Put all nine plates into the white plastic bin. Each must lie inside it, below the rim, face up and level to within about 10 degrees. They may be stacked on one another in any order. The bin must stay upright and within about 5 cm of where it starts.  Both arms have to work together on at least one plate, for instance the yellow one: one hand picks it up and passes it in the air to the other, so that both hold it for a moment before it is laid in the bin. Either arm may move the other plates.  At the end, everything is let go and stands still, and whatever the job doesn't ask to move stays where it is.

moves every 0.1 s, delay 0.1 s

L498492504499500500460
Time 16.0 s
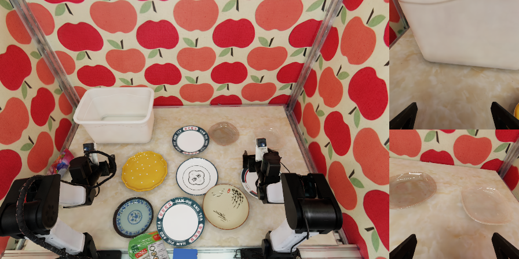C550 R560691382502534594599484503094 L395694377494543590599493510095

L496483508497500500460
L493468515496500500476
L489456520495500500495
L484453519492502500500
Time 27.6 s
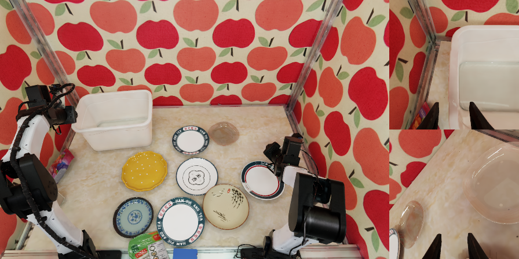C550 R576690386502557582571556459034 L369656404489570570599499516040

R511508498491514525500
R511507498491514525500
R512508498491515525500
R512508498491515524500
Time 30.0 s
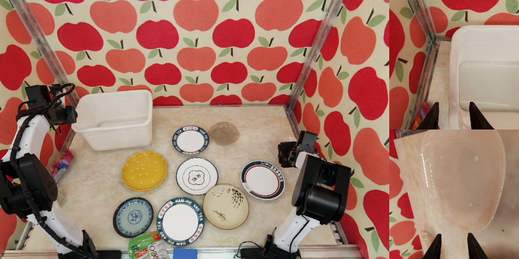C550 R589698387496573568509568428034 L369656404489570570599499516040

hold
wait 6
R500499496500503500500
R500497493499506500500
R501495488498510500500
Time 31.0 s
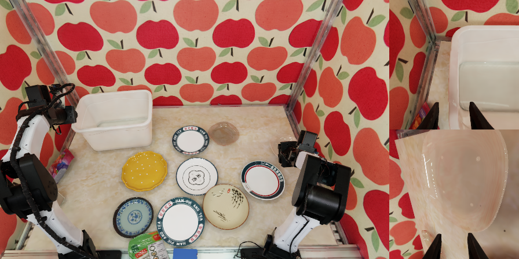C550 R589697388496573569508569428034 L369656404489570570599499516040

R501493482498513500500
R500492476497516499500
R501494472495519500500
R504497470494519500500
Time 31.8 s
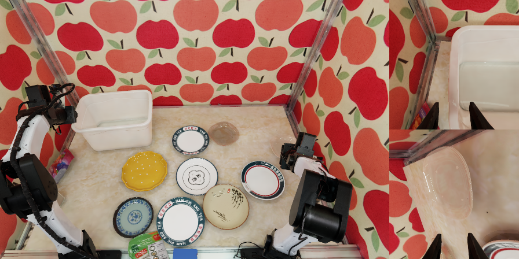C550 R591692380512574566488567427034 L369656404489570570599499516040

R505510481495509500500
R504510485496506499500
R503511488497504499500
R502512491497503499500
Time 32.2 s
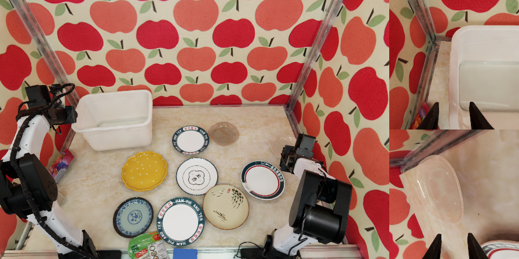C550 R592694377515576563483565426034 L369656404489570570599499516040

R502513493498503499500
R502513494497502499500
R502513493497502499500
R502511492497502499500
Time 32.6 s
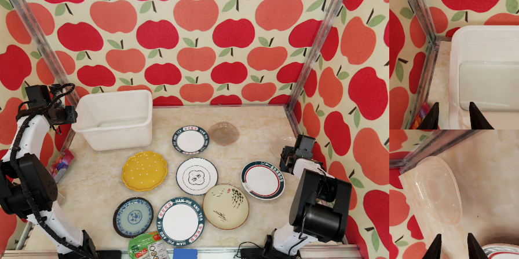C550 R592696378515576563483565426034 L369656404489570570599499516040

R502508492498502498500
R501508491497502498500
R501509491497502499500
R501507492497502499500
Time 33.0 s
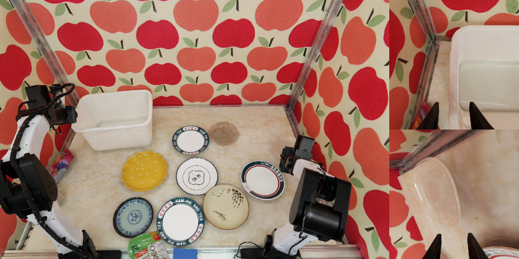C550 R593697377516576563483565426034 L369656404489570570599499516040

R501503495
R501501497
hold
hold
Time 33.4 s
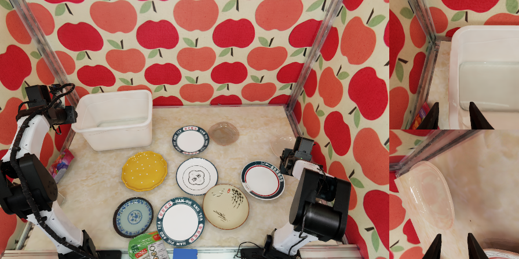C550 R593698376518577561482563425034 L369656404489570570599499516040

hold
R500505503
R501510506
R502514510
R502517513
R503515515
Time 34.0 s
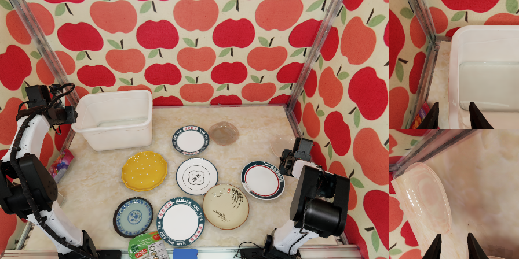C550 R594701376518578560481562424034 L369656404489570570599499516040

R504511518
R505507520503499499495
R505503522504499499495
R505501524503499499491
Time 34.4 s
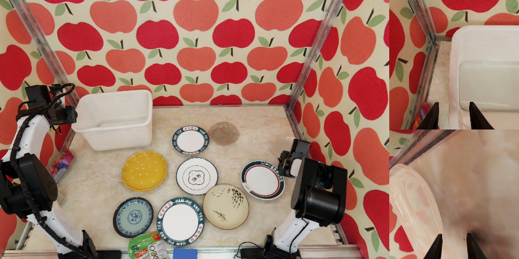C550 R594707379518579559481561423030 L369656404489570570599499516040

R504502524502499499493
R504503523502499500490
R504504521502499500493
R504505517501499500491
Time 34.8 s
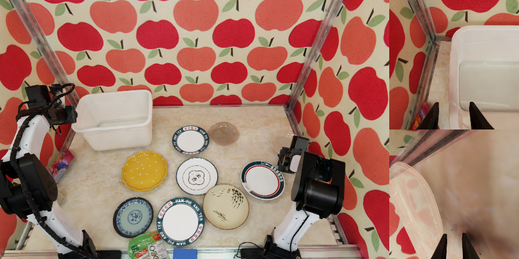C550 R596707384518578560482563424019 L369656404489570570599499516040

R502506514501499500494
R500507509500499500494
R499507506
R499507504
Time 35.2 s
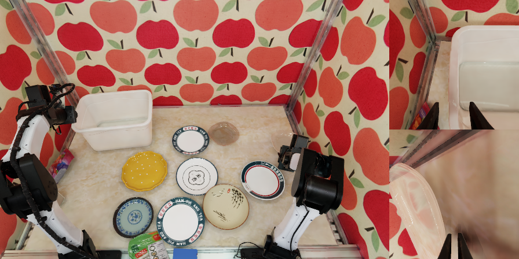C550 R597708387518577561482564425009 L369656404489570570599499516040

R499508503
R498507503499499501492
R498506502499499501492
R498496501
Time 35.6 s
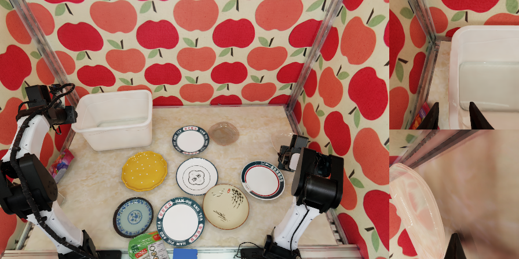C550 R597709387518577561482564425000 L369656404489570570599499516040

R498488500501499500500
R499474500502499500500
R499461501504499499500
R500452503505499499500
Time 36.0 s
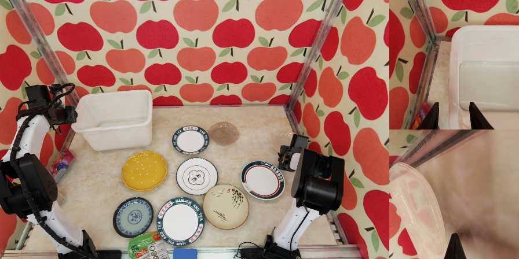C550 R596706386518577561482564425000 L369656404489570570599499516040

R501449505506499499500
R501463505504499499500
R500479504
R499492502
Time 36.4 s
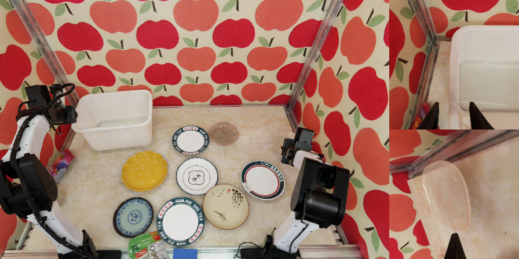C550 R596694387520573565483568428000 L369656404489570570599499516040

R500494503
R501493505
R501492506
R501492506
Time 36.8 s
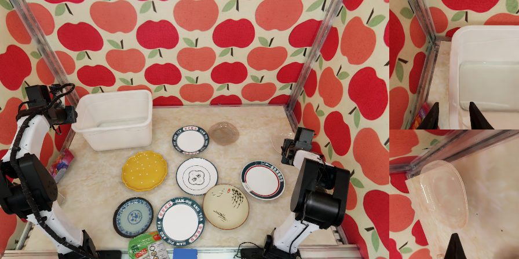C550 R596694386519574564483567427000 L369656404489570570599499516040

R500494505
R499497502
hold
hold
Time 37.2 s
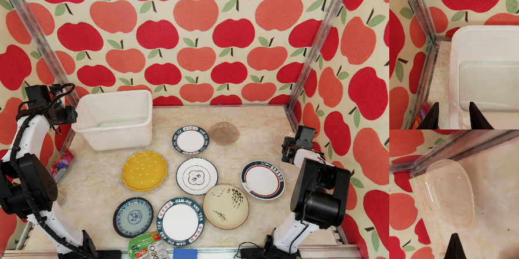C550 R596692388519573565483568428000 L369656404489570570599499516040

hold
hold
R502501494501497500533
R504502488502494499533
R506508483502492499521
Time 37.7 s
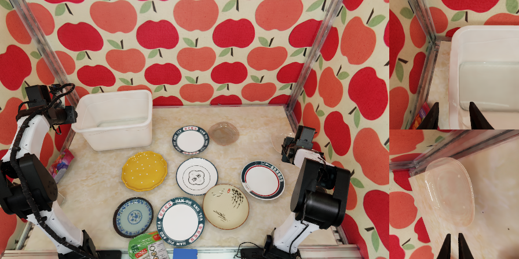C550 R596692387517573566485568428021 L369656404489570570599499516040

R507514480503490499500
R505518484503490499500
R503518489504490499500
R500515499503492498500
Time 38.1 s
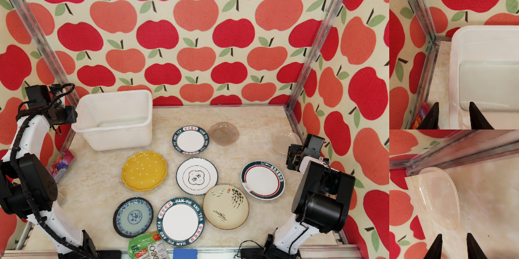C550 R600696381513572568490569429032 L369656404489570570599499516040

R499515507503494499500
R499519510501497500500
R499520511
R501518513
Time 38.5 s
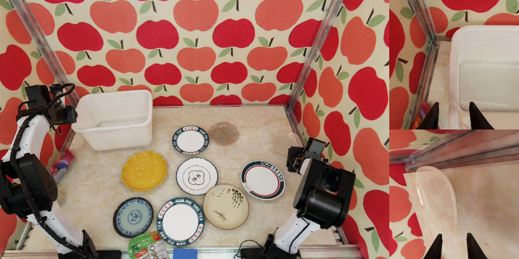C550 R600700382510571570493570429032 L369656404489570570599499516040

R502513515
R502508514
R501505513
R501505512
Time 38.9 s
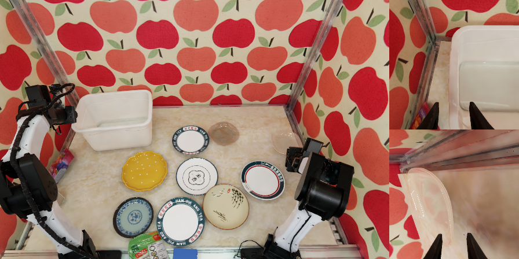C550 R601703385510571570494570429032 L369656404489570570599499516040

R501507512
R500507510
R500507509500501500495
R500506510500501500495
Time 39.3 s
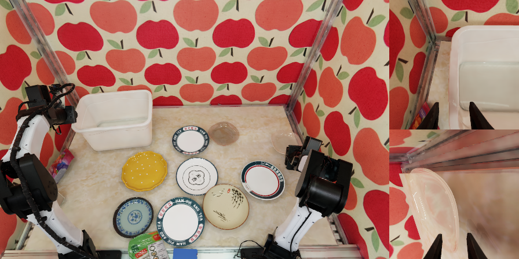C550 R601704388509570570495571430030 L369656404489570570599499516040

R501506510
R501506507
R501507503
R500507502
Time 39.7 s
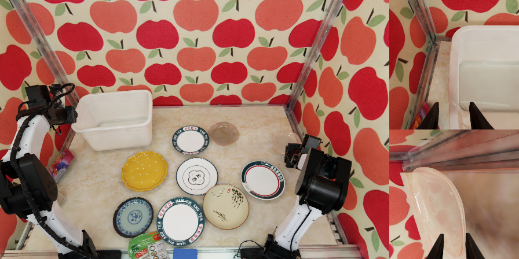C550 R601704390509570571496571430028 L369656404489570570599499516040

R500507502
R500507502
R501505501
R501502501
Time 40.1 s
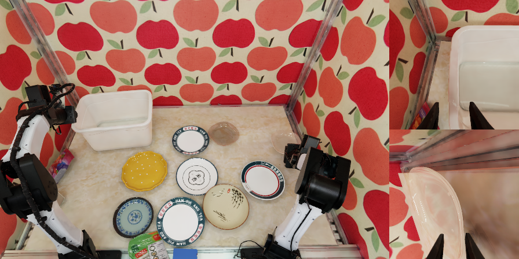C550 R601705391509571570495571429028 L369656404489570570599499516040

hold
hold
hold
hold
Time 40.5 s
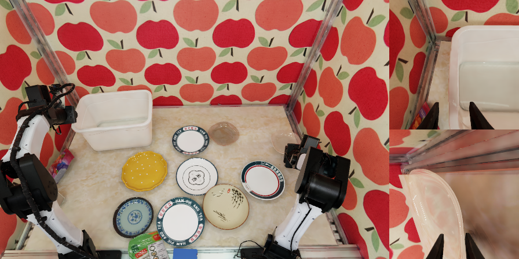C550 R601705391510570570494571430028 L369656404489570570599499516040

hold
R499502503500500501495
R499504506500500501495
R500505507500500500492
R500504506501500500494
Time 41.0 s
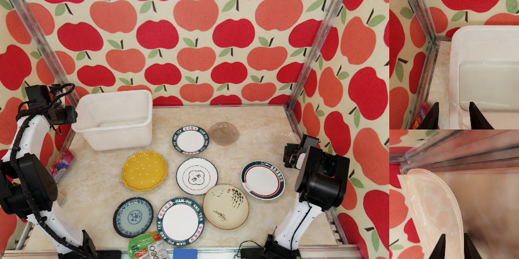C550 R601707392510571570494571429021 L369656404489570570599499516040

R501503504501500500492
R502503504501500500494
R501504502501500500493
R501504501500500500495
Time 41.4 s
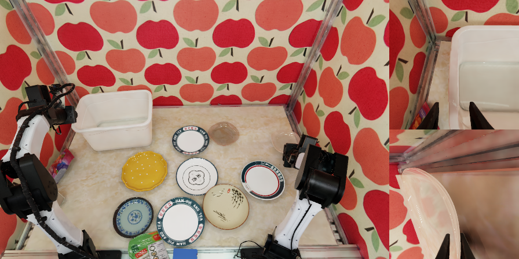C550 R601708393510570570494571430012 L369656404489570570599499516040

R500505499
R500505499
R499505498
R499505497
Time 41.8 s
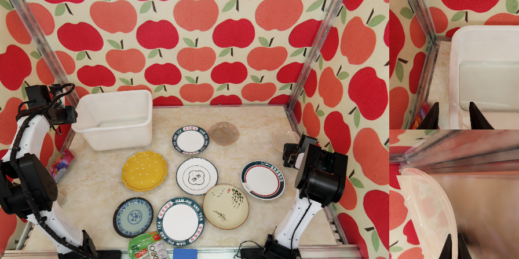C550 R601708394510569571494572431008 L369656404489570570599499516040

R499505497499500501492
R498504497499500501492
R498496496
R497489495
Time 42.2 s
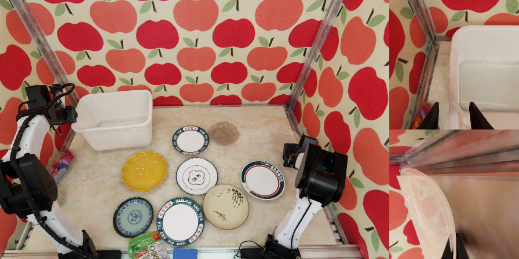C550 R601708394510569571494572431004 L369656404489570570599499516040

R495476493
R493463492
R493451494
R494444497
R497458498
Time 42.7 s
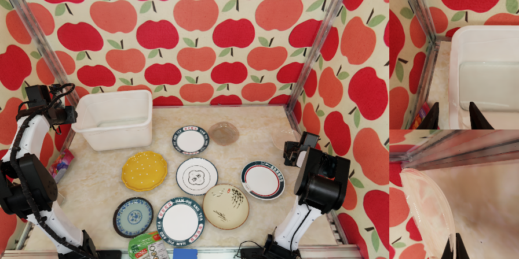C550 R600701392509571570493570429004 L369656404489570570599499516040

R498475497
R498490496
R499493497
R500490499
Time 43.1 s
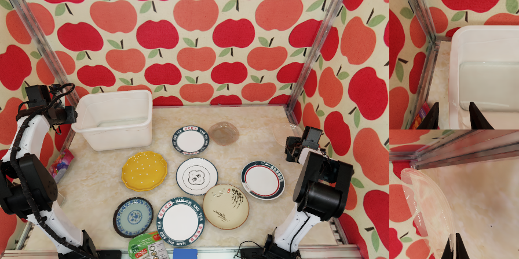C550 R599695392509571570493570429004 L369656404489570570599499516040

R500489501
R501488501
R501488502503500498496
R501490503
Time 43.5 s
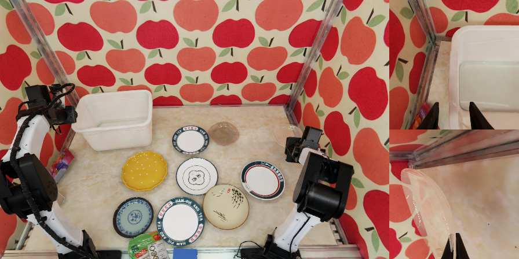C550 R599694391509572569493570429004 L369656404489570570599499516040

R501494502
R501498502
hold
hold
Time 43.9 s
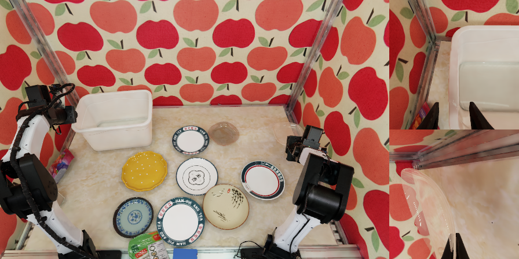C550 R599692391510570570493571430004 L369656404489570570599499516040

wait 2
R491497499500498500496 L509497497500501497493
R481494497500497500496 L519494494500502494493
R469490494500495500496 L531491488500502490500
R460491489499494501496 L543488484501503486500
R467500485496496502496 L541490484500504486500
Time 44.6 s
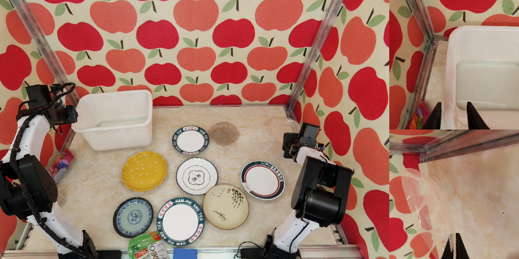C550 R593687393508567574498574433004 L372655403491570571599496516034

R468507483494496503496 L542492484499504485500
R469509483493497503496 L542496483497503483500
R464508482493496503496 L548498480496504482500
R473508484494497502496 L538499483496503485500
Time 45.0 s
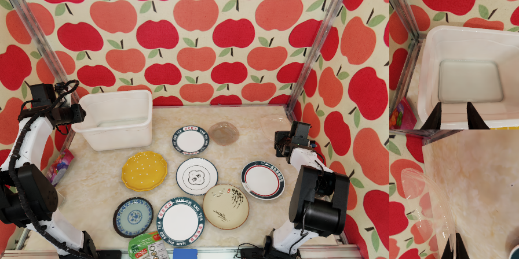C550 R580682391502567574503574433004 L385650399504570572598482512034

R475507484494497502496 L538497483496503485500
R474509483494498502496 L539498482495503484500
R467508482493496502496 L547498480493504482500
R474509484494497502496 L539499482494503485500
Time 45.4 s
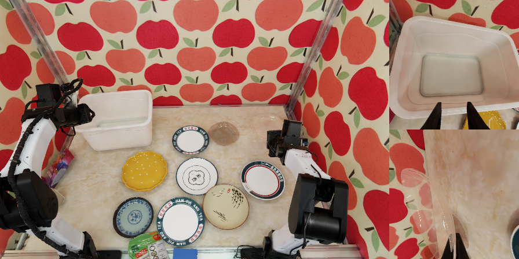C550 R572679390499566575506575434004 L394648396513570571596472510034

R476508485494498501496 L538498482493503485500
R475508484494498501496 L540498480492502485500
R468507483493496501496 L547498478491503483500
R477508485494498501496 L538498482493503486500
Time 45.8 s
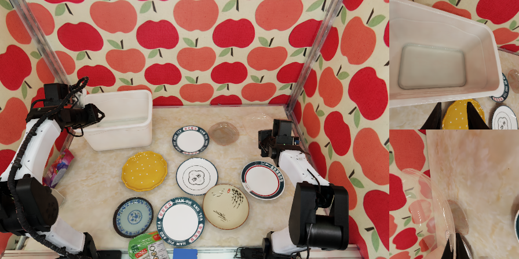C550 R562676388494566575510575434004 L405647392523570567592461509034

R478508485494498501496 L536497481492503486500
R477507486494498500496 L538498480490503485500
R469503485494497500496 L545497478489503484500
R478504488495498500496 L537495482491503487500
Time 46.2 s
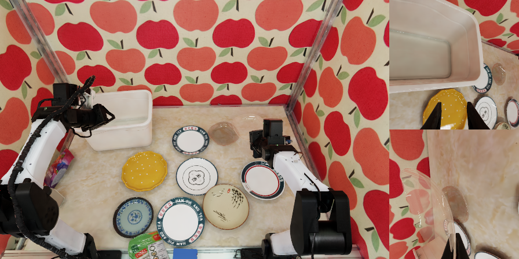C550 R553675386490567573513574434004 L416647389534571562587451509034

R479501489496498500496 L536492482491502487500
R477497491496498500496 L538490482490502486500
R470493491497497500496 L543490481489503485500
R464490491497496500496 L547491480487504485500
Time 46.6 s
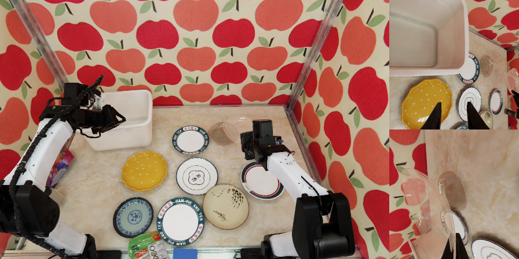C550 R543673383486569571517573433004 L428646385543571555581442511033

R466490490497496500496 L545494481485503485500
R471494490497497499496 L540496484484503487500
R471494490497497499496 L535503487483503488500
R470495489496497499496 L532508489482502489500
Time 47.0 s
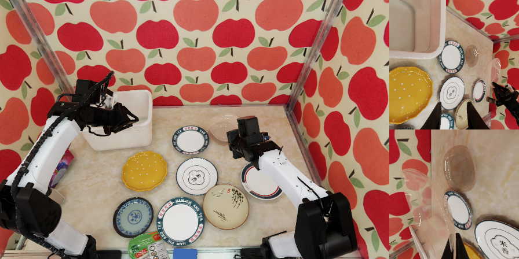C550 R529668381479568571522573436004 L441642381554570547574434513033

R471494491496497499496 L527509489483502491500
R470495492496497498496 L524508490485502492500
R469499492495497498496 L521506492486502492500
R471504492495498497496 L518506494487502493500
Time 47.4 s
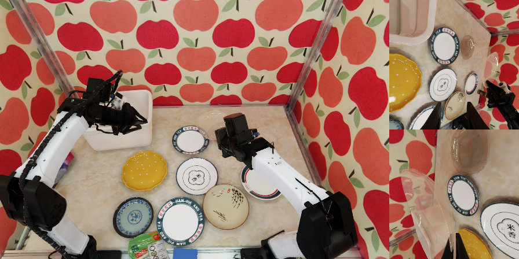C550 R517661378474566570526575439004 L448644380560571537569431521033

R471505492494497497496 L516507495488503494500
R470504493495497497496 L514508495488503495500
R472503494495498497496 L511508495489503496500
R470503493495497496496 L509507494491502497500
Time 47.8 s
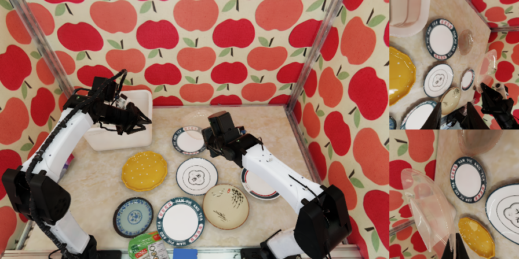C550 R505658376468566568530575441004 L452645380563571531566429525033

R472503494495497496496 L507505494493502497500
R477505495495498496496 L506504494494502497500
R482508496495499496496 L505504495495501498500
R486510496495500495496 L505504495495501498500
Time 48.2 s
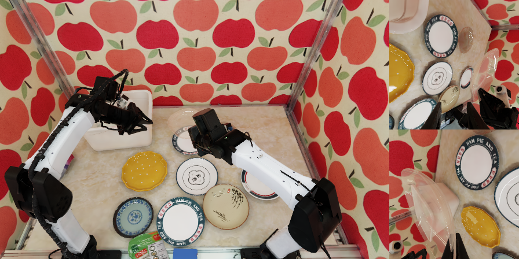C550 R493653374464566566533575443004 L452646380564571529566429527033

R488511497496500495496 L505504495495501498500
R490511498496500496496 L504504496496501498500
R496512499496500496496 L503503498497501499500
R497513500496501496496 L501502499
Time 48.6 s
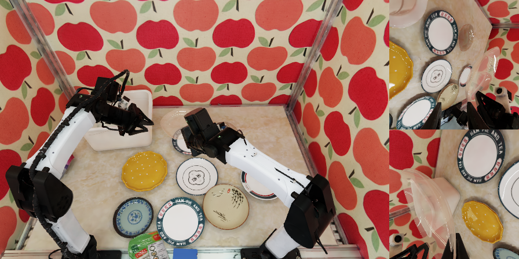C550 R488652373463567565535575443004 L453647379566571526565429529033

R497513500496501496496
R495512499496500496496
R494512499496500496496
R494512499496500496496
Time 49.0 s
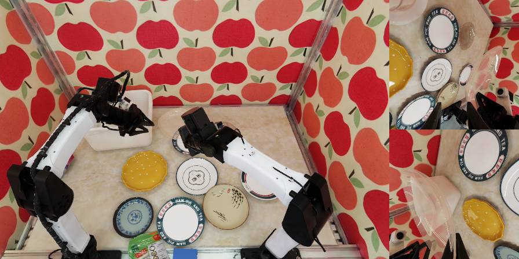C550 R486651372462567564535574443004 L453647378566571525565430530033

R497513500496500496496
R500514500496501495496
R502515501496501495496
R502515501497501496496
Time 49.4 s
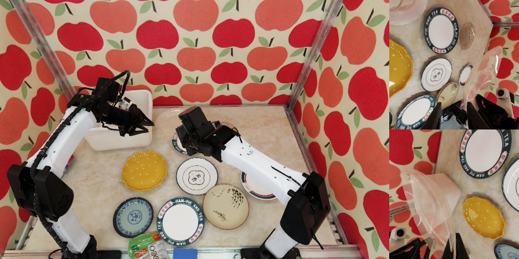C550 R484650372461567563536574443004 L453647378566571525564429529033

R503516501497501496496
R503516501497501496496
R503515500497501496496
R503513500497501497496
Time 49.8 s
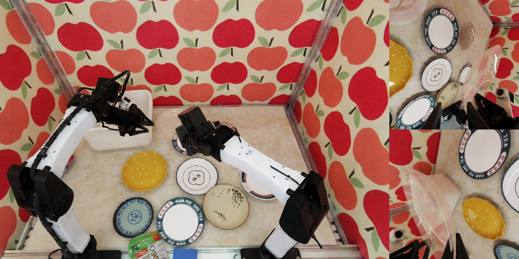C550 R484652372462568563537573443004 L453647378566571525564429529033

R503508499498501498496
R502505499
R502503499
R501503499
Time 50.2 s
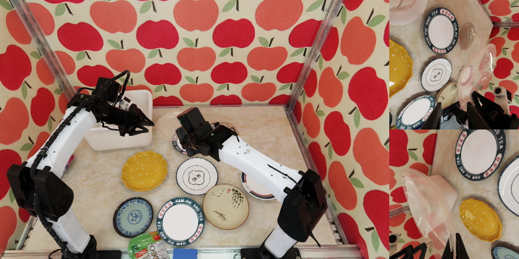C550 R484653372464570562538572442004 L453647378566571525564429529033

R501503499
hold
hold
hold
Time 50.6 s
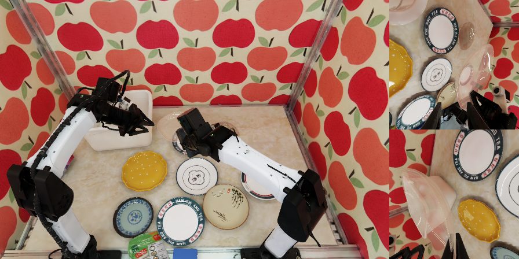C550 R485655372465570562538571441004 L453647378566571525564429529033

R499498500
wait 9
L506503501500500502500
L512507501500500503500
L515511503
L513515506
L508518508498497501500
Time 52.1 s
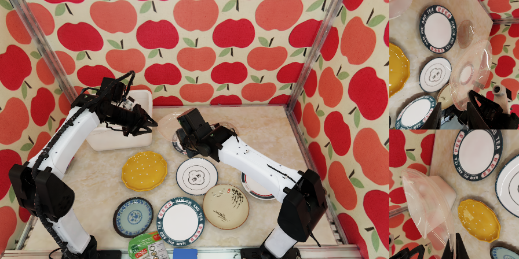C550 R485655372465570562538571441004 L457647378566571525566430526033

L506521508497497501500
L505522505496497502500
L504519504496497502500
L504519503496497501500
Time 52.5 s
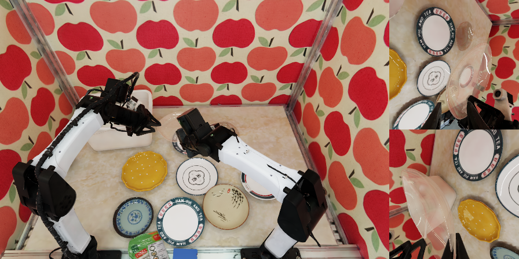C550 R485655372465570562538571441004 L460649380566571526566429525033

L504520503496498501500
L505521503495498501500
L504518503496498501500
L502517502496498501500
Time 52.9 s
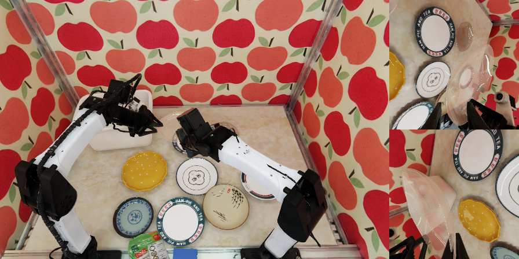C550 R485654372465570562538571441004 L461650381566571526566429525033

L500515501496498502500
L499515500495498502500
L499514500495498502467
L499514500495498501467
